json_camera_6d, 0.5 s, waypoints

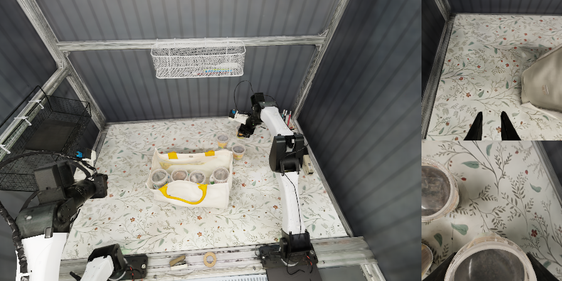R 163 -56 1017, -36 33 87, 38 -80 46, 68. L -361 125 636, -5 -15 99, 100 -6 4, 21. Camera 825, -1 -65 -76
{"right": {"position": [0.163, -0.056, 1.017], "rotation": [-0.848, -0.503, -0.167, 0.384, -0.801, 0.460], "gripper": 0.068}, "left": {"position": [-0.361, 0.125, 0.636], "rotation": [-0.055, -0.987, -0.150, 0.997, -0.061, 0.037], "gripper": 0.021}}

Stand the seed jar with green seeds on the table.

{"right": {"position": [0.166, -0.033, 1.034], "rotation": [-0.842, -0.519, -0.148, 0.386, -0.770, 0.508], "gripper": 0.062}, "left": {"position": [-0.361, 0.125, 0.636], "rotation": [-0.056, -0.987, -0.149, 0.997, -0.063, 0.039], "gripper": 0.021}}
